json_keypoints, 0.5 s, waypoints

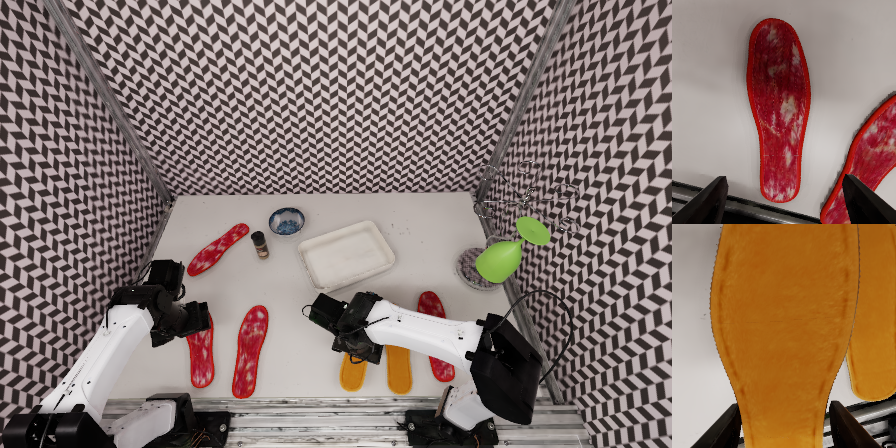R 158 -101 82, 15 -7 -99, -32 -95 1, 62. L 199 316 104, 17 5 -98, 34 -94 1, 83. Camera -117 -56 896, 63 1 -78, -1 -100 -2
{"right": {"points": [139.8, -93.0, 200.7, 170.8, -62.2, 81.7, 144.8, -139.7, 82.9]}, "left": {"points": [178.8, 309.9, 222.3, 216.6, 268.0, 104.5, 181.3, 364.6, 103.7]}}

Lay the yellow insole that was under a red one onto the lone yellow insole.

{"right": {"points": [142.1, -147.9, 186.7, 166.8, -122.1, 68.0, 156.2, -183.4, 68.8]}, "left": {"points": [161.3, 311.2, 162.6, 198.8, 268.8, 44.7, 162.8, 366.4, 44.0]}}
